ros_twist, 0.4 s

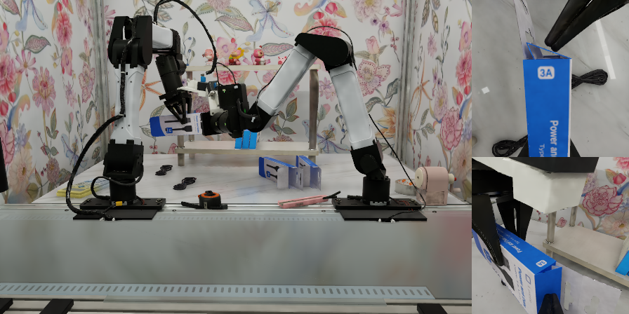R 267 120 185, 88 46 -8, 47 -88 6, 0. L 302 196 187, -10 -30 -95, -95 32 0, 21. Camera -1071 -17 333, 98 4 -19, 4 -100 -1

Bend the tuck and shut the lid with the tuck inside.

right_twist: {linear: {x: 0.001, y: -0.002, z: 0.000}, angular: {x: 0.00, y: 0.00, z: 0.00}}
right_gripper: {position: 0.000}
left_twist: {linear: {x: 0.000, y: 0.000, z: 0.000}, angular: {x: 0.00, y: 0.00, z: 0.00}}
left_gripper: {position: 0.020}
